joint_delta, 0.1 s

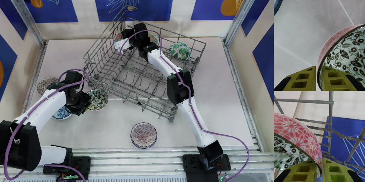R joints 28 158 146 -5 -11 -96, 653 64 164, 75 59 -29, 19 22 96, 5. L joints -12 75 48 -48 8 -59, 246 230 92, 20 -18 -96, 71 -65 27, 5. Camera -179 -4 938, 52 0 -86, -2 -100 -1

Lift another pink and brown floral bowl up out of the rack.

R500504508488499499495 L502501500502505502495
